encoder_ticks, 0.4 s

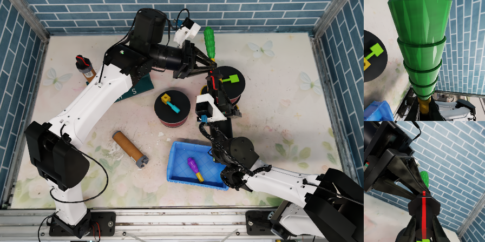R joints 49 85 30 75 42 -43, 334 -96 280, 96 9 25, -4 -88 48, 20. L joints -30 117 111 -26 56 -51, 383 -85 297, -2 -95 -30, -19 -29 94, 14. Camera 10 -12 845, 37 1 -93, 0 -100 -1
2604,3021,2394,2899,2523,1558,20,1705,3375,3305,1752,2689,1464,14

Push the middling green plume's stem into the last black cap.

2606,3023,2391,2895,2529,1557,8,1701,3379,3312,1735,2677,1471,12
